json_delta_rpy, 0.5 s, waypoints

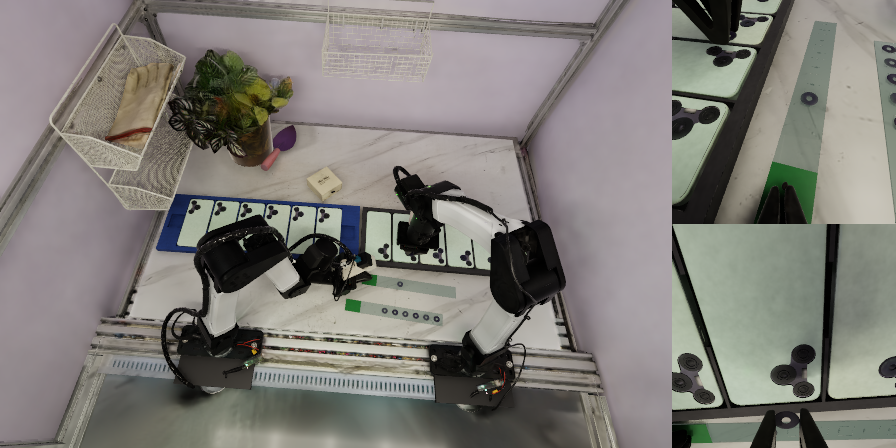R 266 -161 54, -3 -1 -100, -8 -100 1, 13. L 195 -46 14, 16 -86 -48, -98 -17 -1, 2. Camera -158 34 919, 49 1 -87, 7 -100 2

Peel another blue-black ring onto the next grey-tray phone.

{"right": {"position": {"x": 11.2, "y": -0.2, "z": 5.1}, "rotation": {"roll": 1.0, "pitch": -1.6, "yaw": 0.5}, "grip": 0.07}, "left": {"position": {"x": -1.9, "y": 2.9, "z": -7.7}, "rotation": {"roll": 1.5, "pitch": 1.0, "yaw": 0.4}}}
